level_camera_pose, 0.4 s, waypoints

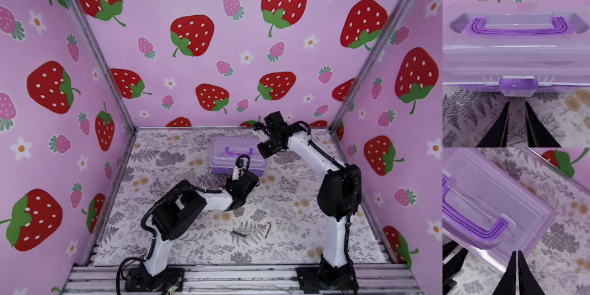R 183 737 586, -20 90 39, 84 -4 54, 4. L 70 824 510, 5 54 84, 100 1 -6, 23. Camera 880, 0 77 64, 100 1 0
R546684396480590539584496554004 L518706377505554584600501494023

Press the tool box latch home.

R546691392482594530583498555004 L519705382505553585600500495022
